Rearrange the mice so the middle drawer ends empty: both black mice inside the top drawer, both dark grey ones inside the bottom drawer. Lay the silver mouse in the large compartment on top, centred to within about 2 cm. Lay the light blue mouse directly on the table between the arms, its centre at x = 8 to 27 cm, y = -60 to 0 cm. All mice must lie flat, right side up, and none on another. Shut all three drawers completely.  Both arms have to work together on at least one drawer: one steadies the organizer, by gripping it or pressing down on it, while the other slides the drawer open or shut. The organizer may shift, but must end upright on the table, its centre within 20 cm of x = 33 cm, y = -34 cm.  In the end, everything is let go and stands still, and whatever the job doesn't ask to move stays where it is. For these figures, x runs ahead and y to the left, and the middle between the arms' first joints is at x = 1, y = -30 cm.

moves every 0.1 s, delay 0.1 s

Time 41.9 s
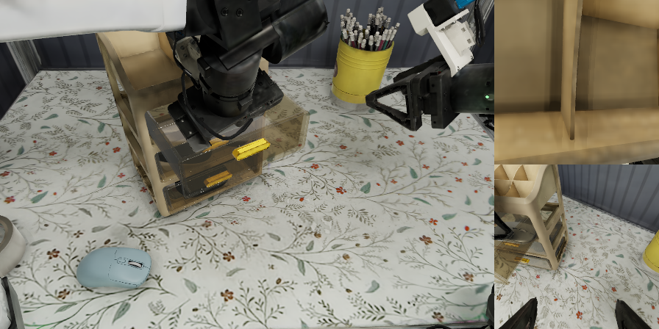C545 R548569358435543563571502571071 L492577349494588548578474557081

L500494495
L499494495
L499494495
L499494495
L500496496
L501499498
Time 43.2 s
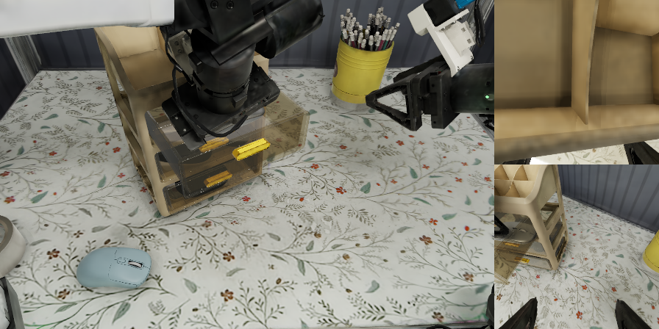C545 R548569358435543563571502571071 L491575348495587548578474556081

L501501500
L502494507508501503506
L502487515516503506506
L502483522523504509500
L500481527527505510500
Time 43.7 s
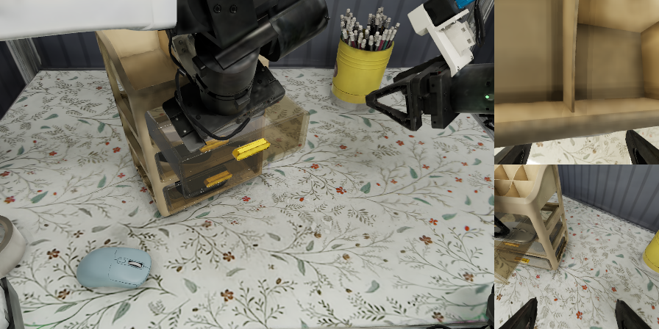C545 R548569358435543563571502571071 L492575348494585552581473553087

L495486528528504509500
L491490527529504508500
L489497522523503507500
L489500517517502506500
L493499513511500504500
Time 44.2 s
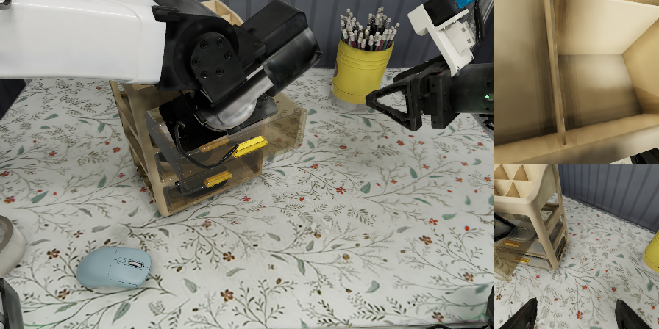C545 R548569358435543563571502571071 L489577353489568572588474539087

L496499509507499502500
L498499506504499501500
L498499505
L498499504
L498499504
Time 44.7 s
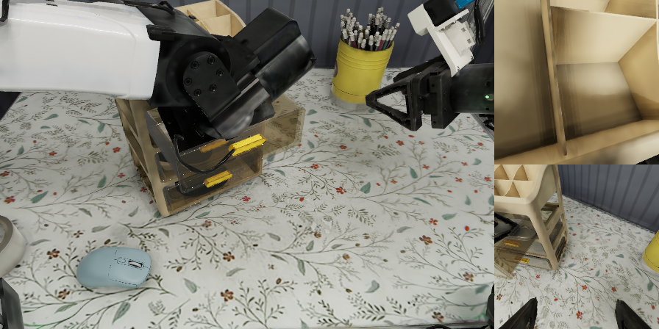C545 R548569358435543563571502571071 L489576355488564576589473536087

L498499504
L498500503
L504504503498498499500
L511508503495498499500
L513508500491498497500
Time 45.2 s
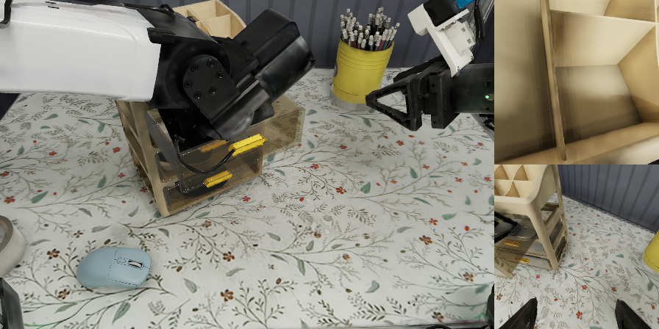C545 R548569358435543563571502571072 L489576355488563577589473536087

L513508495487499495500
L514508489484502492500
L516507486483503490500
L517507484482503490500
L518506484482503489500
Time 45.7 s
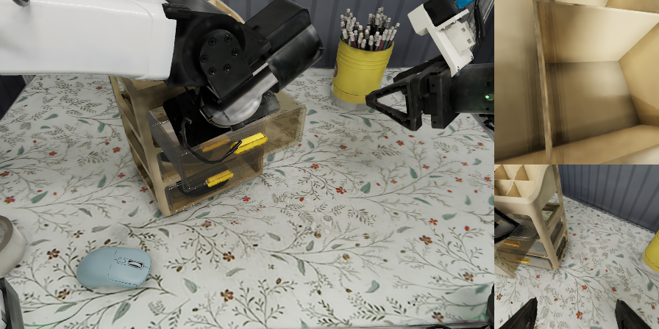C545 R548569358435543563571502571072 L490577355488571570588475540087

L518505484482503489500
L519504484483503488500
L519504483483504489500
L519503484483505490500
L520502484483506492500
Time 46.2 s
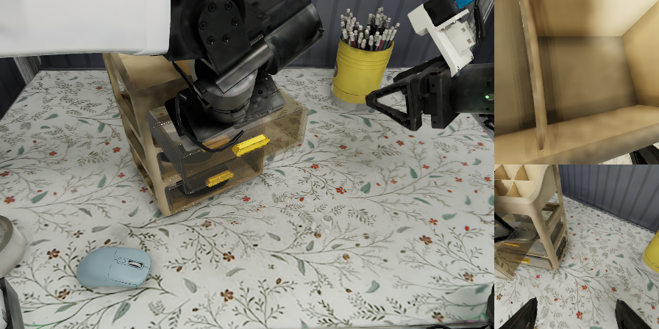C545 R548569358435543563571502571072 L493577351496581558587474542087

L521501484484508493500
L522500483484509494500
L523499483485510494500
L523498484485511494500
L523497485486511494500
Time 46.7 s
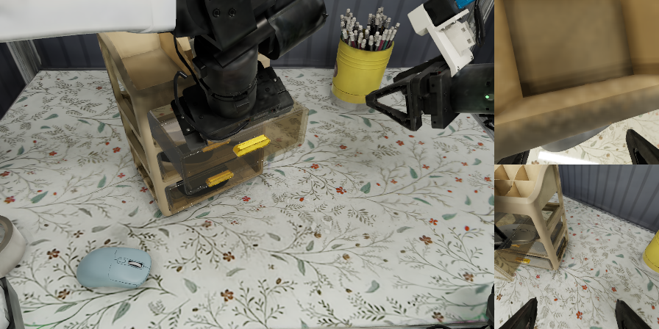C545 R548569358435543563571502571072 L496577347502589545589477540087

L523496486487512494500
L524495486487512494500
L525494487489512494500
L526493489490511493500
L522490491494508493500
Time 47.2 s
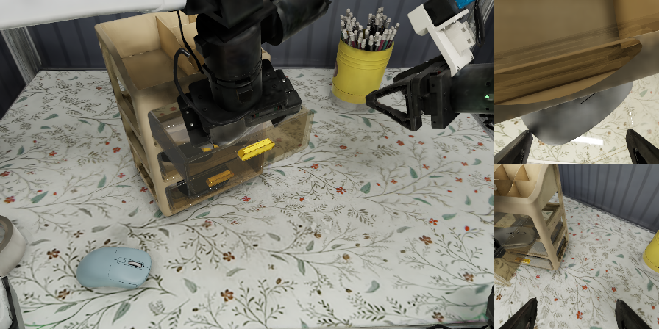C545 R548569358435543563571502571072 L499577344507595531592482535087

L519486492498505493500
L513484492499505495500
L507483491499505498500
L500478491500506502493
L494474491502507505493
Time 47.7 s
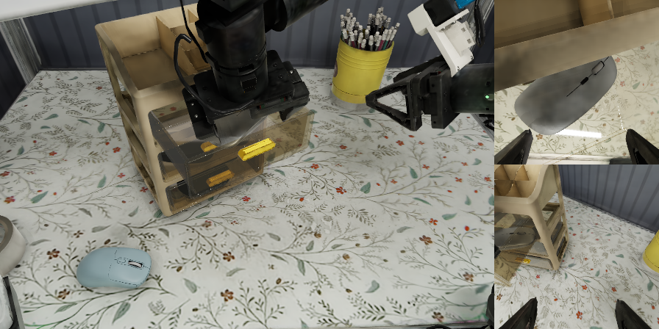C545 R548569358435543563571502571072 L502573343511595529593479531086

L493468495505509508500
L491466500508510510500
L494473501507508509500
L497485500505507508500
L499496497502505507500
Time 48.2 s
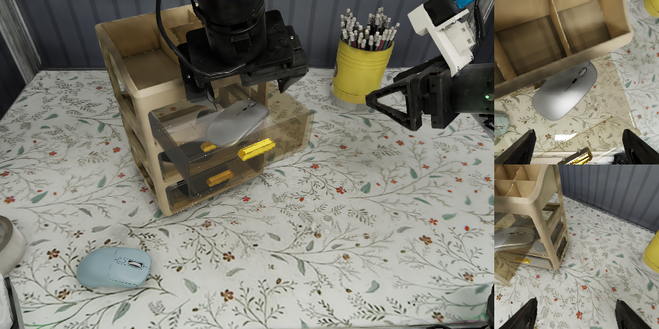C545 R548569358435543563571502571072 L501561344510593536596481522081

L500500497500503505500
L501499497500502503500
L502497498
L502497498
L503497497
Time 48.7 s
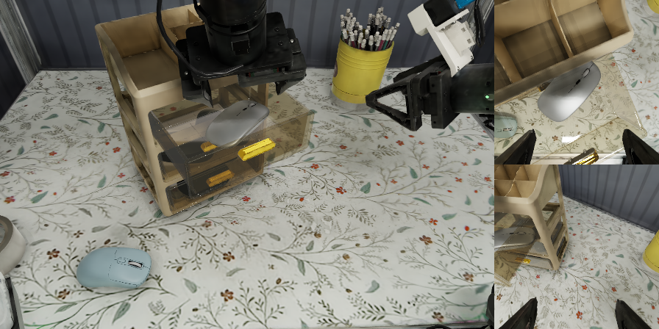C545 R548569358435543563571502571072 L500561344506593537597486518081

L502498497
L501499498
hold
hold
hold
